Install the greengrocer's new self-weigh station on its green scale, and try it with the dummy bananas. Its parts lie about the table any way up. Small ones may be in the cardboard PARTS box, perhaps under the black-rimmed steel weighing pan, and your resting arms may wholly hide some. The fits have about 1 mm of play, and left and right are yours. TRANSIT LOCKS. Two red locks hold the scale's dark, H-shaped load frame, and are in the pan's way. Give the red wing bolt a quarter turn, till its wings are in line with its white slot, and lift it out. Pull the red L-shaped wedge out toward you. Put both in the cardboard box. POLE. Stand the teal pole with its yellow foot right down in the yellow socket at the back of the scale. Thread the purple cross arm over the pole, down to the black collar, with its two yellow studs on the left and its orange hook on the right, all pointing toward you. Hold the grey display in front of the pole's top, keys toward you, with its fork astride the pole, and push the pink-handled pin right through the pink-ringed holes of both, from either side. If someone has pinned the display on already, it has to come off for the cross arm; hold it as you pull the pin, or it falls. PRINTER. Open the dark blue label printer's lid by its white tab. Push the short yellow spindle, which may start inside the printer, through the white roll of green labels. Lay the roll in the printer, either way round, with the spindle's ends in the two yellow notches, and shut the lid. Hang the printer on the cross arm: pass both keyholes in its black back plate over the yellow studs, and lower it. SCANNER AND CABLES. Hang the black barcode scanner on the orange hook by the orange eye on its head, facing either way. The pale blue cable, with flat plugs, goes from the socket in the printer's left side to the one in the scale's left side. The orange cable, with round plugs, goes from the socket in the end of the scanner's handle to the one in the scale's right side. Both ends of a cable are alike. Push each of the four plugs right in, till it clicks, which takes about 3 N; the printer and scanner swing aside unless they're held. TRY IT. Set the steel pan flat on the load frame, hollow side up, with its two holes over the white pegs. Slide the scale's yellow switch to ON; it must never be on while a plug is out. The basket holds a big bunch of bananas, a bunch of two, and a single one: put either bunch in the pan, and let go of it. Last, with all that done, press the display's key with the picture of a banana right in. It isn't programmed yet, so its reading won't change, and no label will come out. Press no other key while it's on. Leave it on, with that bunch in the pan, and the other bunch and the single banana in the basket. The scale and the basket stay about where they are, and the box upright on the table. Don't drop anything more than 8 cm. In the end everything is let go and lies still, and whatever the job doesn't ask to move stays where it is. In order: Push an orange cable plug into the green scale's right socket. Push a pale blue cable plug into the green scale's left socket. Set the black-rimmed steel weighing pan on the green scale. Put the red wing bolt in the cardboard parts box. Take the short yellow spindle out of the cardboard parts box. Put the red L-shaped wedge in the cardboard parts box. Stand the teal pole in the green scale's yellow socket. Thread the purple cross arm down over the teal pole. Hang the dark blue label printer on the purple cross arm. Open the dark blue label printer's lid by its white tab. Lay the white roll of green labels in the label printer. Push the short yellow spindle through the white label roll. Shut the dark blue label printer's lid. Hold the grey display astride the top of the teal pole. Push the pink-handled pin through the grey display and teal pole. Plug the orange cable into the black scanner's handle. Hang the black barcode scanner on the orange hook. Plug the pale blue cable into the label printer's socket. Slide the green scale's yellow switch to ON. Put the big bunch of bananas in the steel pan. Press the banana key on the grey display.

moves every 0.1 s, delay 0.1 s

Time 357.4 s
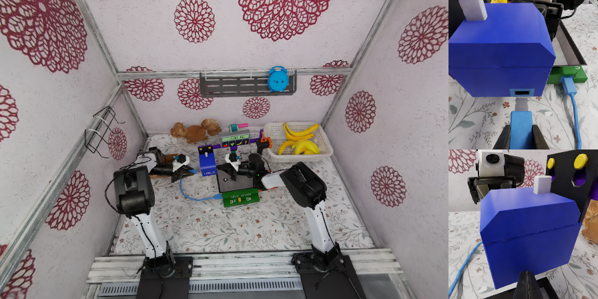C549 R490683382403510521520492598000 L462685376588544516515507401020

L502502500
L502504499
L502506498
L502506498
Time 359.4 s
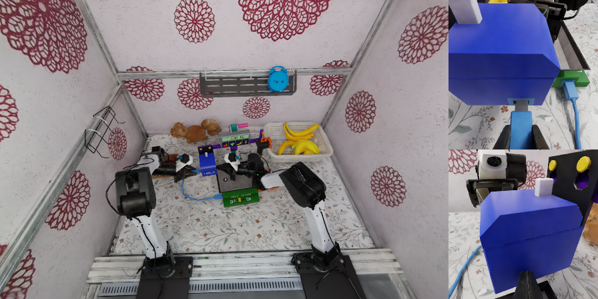C549 R490682382402509520519492598000 L466686376588545516515506401020

L501499501
hold
hold
hold
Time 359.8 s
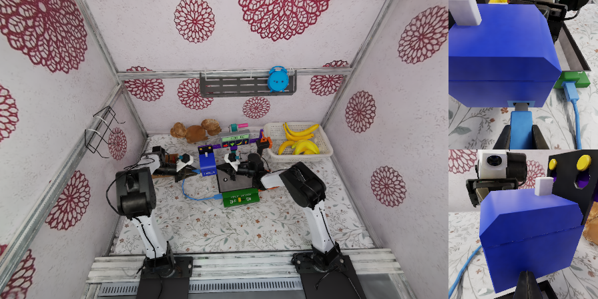C549 R490682382403509520519492598000 L466686376588545517515506401020

hold
L503499501
L506499501
R500500499 L508498501
R499500499500499501500 L508497501501501499490
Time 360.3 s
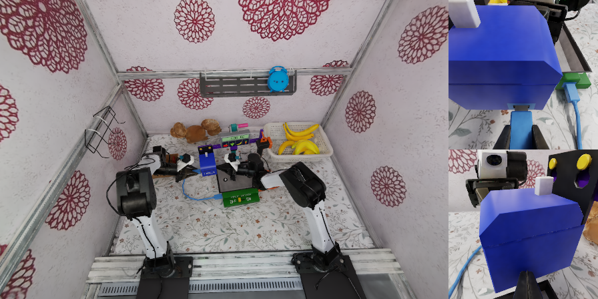C549 R490683382403510520519492598000 L467686376587545517515507401020

L509497501
L510496501501501498490
L509496501
L506497501
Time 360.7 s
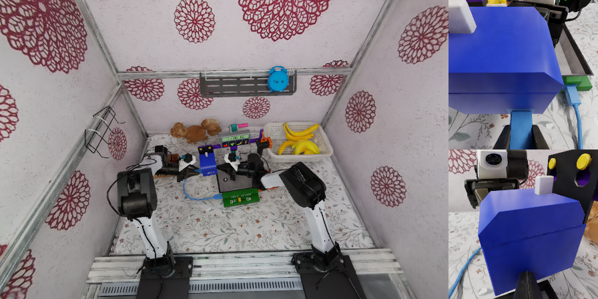C549 R490683382403510520520493598000 L469686377587546517515507401020

L504497500
L505497501
L505497500
L505497500
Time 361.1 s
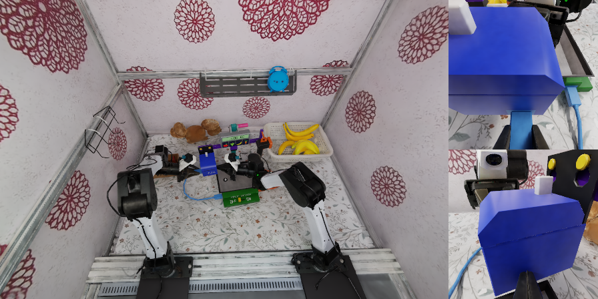C549 R490683382402509520520493598000 L469686377587546517516507401020

L504497500
L504497500
L504497500
L504497500
L504497500
L504497500
L504497500
L503497500
L503497500
L503497500
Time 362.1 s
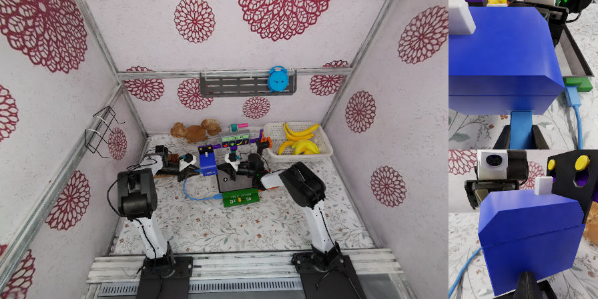C549 R490682382402509520519492598000 L469686377587546517516507401020

L503497500
L503497500
L503497500
L503497500
L503498500
L503497500
L501498500500501499523
R500500501 L500499500500500500523
R502500501 L499499501500500500519
R507499502 L488502503500497503500
R515499500 L484497502500497503500
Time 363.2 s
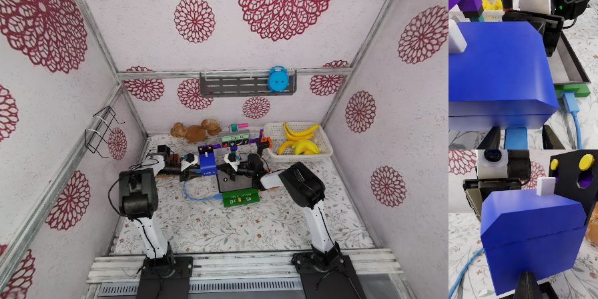C549 R489683382402509520519492598000 L472685376589544515513507401041

R523498498 L479492502500497503500
R535490492 L473485498499496503500
R544477491 L468480495499495503500
R547449489505502503500 L471483486497491505500
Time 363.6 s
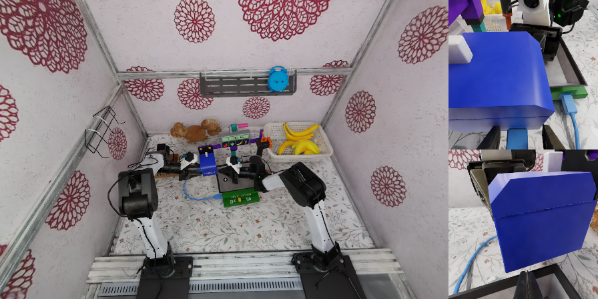C549 R495688379402513518518498598000 L471680376590542514512508401041

R545430486507502504500 L475487480495488506500
R541422480506501503500 L488496469492483507500
R540425476504500502500 L496506464490479508500
R540433476 L503514461488474510500
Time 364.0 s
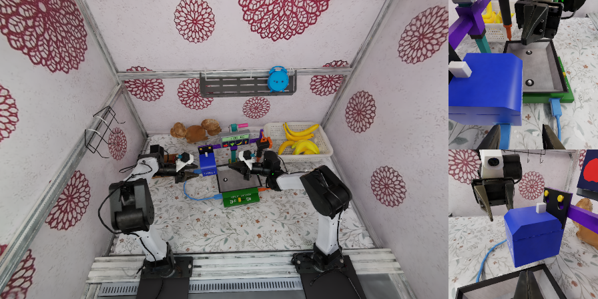C549 R507664374402507519519492598000 L471674364588542521521505402041

R541442476 L506516465488470511500
R543455481497502495500 L507516468488465512500
R544465484496503493500 L504515472487461512500
R546480494496505490500 L502514478488459512500
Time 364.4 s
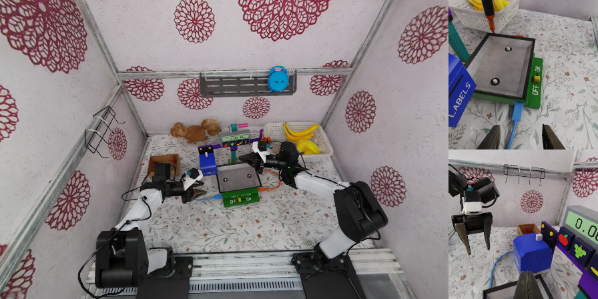C549 R517646369402506520519490598000 L480675346583549528534498406041

R547489501497505488500 L498514484488457511500
R548497506498506486500 L494516490488456510500
R549503507498506485500 L490517494488456510500
R551505506498506484500 L488520503488455511500
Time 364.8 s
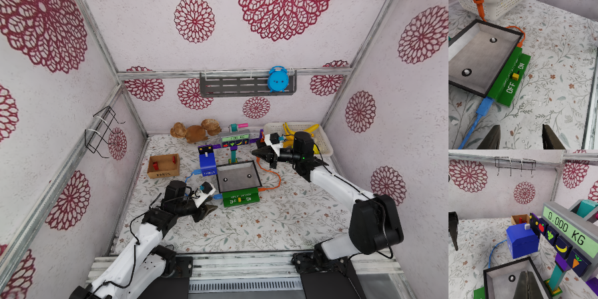C549 R530642372405517526524491597000 L491675330574556538550492414041

R553504505499506483500 L488523510489453512500
R556505506499506482500 L491527524490449513500
R558509507498506481500 L495527536492446513500
R563515509496507479500 L502523551495442513500
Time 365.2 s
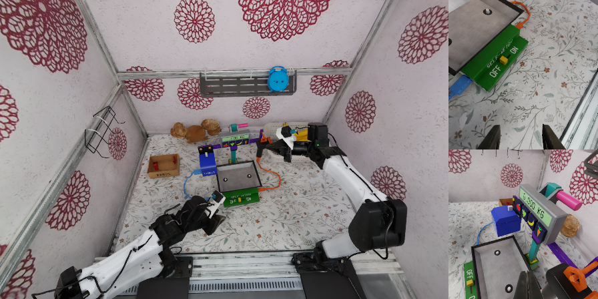C549 R547639379412532534531484594000 L498684322555573541571485431041

R568518510495508477500 L508517559499441511500
R572517510495509476500 L513514561501442509500
R574515509496510475500 L514512560502444509500
R574516508495510475500 L514514556502446510500
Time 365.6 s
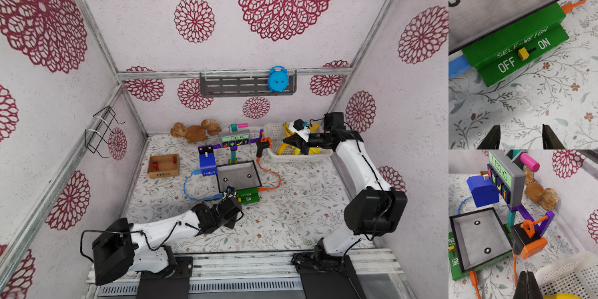C549 R568641388425550543537477590000 L509695332525585547595490469041

R574517508495509475500 L511518553501447512500
R568524512495509475500 L495512541504460511500
R564532515495509476500 L478506531506472511500
R555543520495510476500 L466498523509482511500
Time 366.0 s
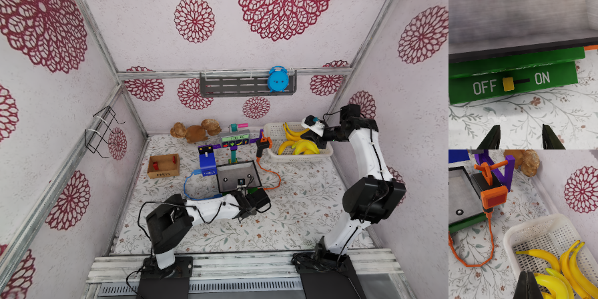C549 R588646396443566549540469586000 L519701340506589544600492503041

R551548526496510477500 L469495523510487511500
R550550532498511477500 L474494525511490510500
R551550537500511476500 L476493526511491509500
R553548540502511475500 L481494524511493508500
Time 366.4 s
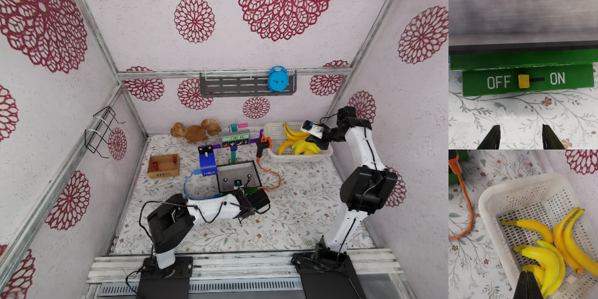C549 R600663405462578549541466585000 L516701340501590545599495509041

R554546541502512475500 L483495522510494507500
R556543542503512474500 L487496517508496507500
R557539544503512473500 L491498512507498505500
R543521531504509479500 L495498507505499504500
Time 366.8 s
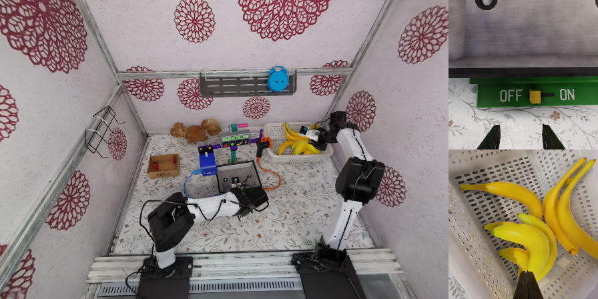C549 R612679416483585550541460582000 L513700344495587549599498513041

R529505517504506486500 L497498505503499502500
R518492505503503492500 L498499502
R513488502503502495500
R510489500503501496500
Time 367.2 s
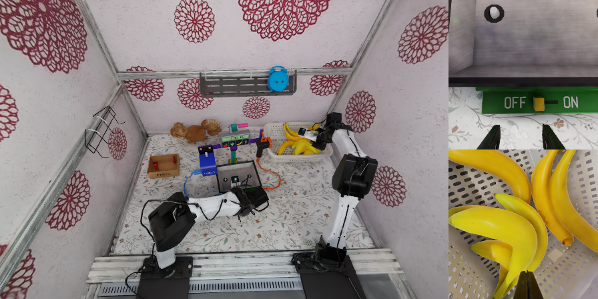C549 R619684423496585552540453579000 L511699346492585552599501514041

R509493499502501497500
R507494498
R505495497
R503495497
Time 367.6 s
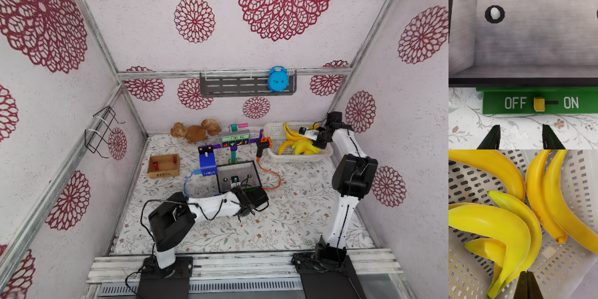C549 R620684423498585553539451578000 L511699346492585552599501514041

R502495497
R502495497
R501494498
R501493499
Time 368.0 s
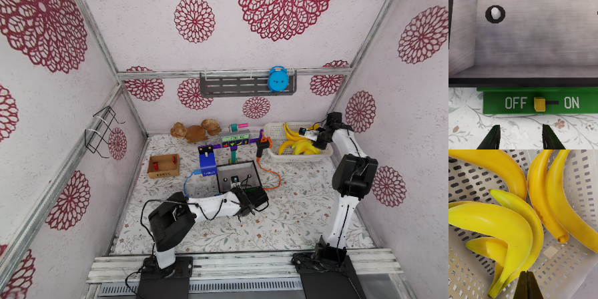C549 R620684423498585553538452579000 L511699346492585552599501514041

R501494500
R501498500
hold
hold
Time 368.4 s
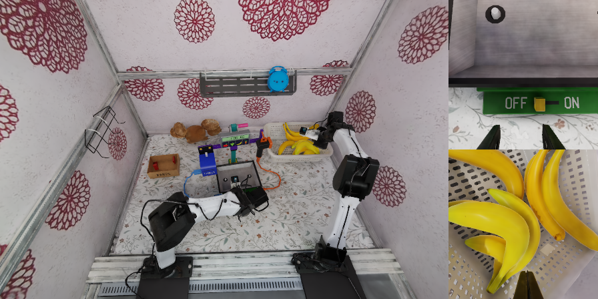C549 R620683422498584554539451578000 L511699346492585552599501514041

hold
hold
R499501500500500500540 L501500500500500500460
R499501500500500500540 L501500500500500500460
R499501500500500500540 L501501500500500500481
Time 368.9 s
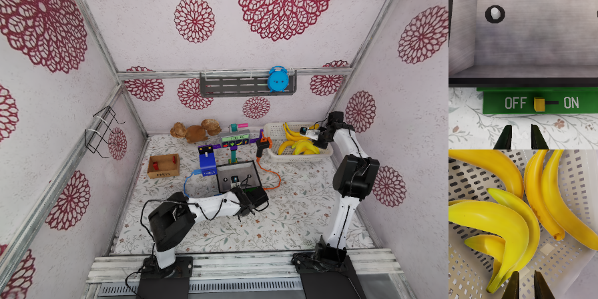C549 R620683422498584554539451578038 L511699346492585552599500514000

R499501500499500500519
R499500500500500500511
hold
hold
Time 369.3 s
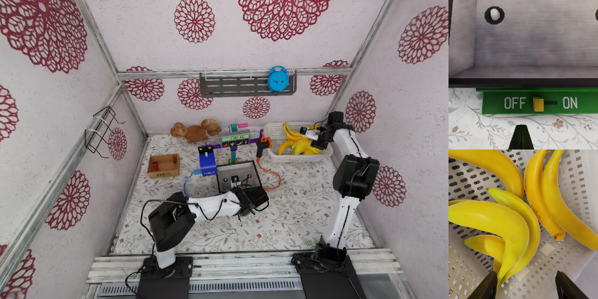C549 R620683422498584554539451578057 L511699346492585552599500514000

hold
hold
R499509501498499500500 L500509505
R499517502497499500500 L500518510
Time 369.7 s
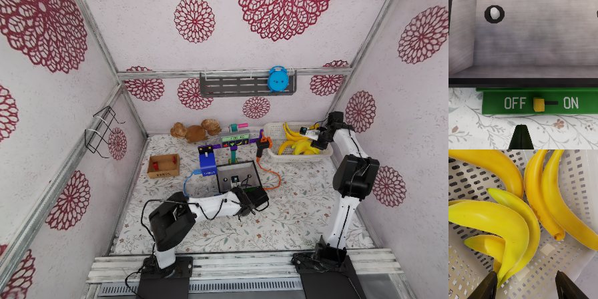C549 R620683422498584554539451578057 L511699346492585552599501514000

R499524505496499500500 L501523514
R499531507495499500500 L502525514
R500537510495499500500 L506519510
R500540513496499500500 L509514508501502499500
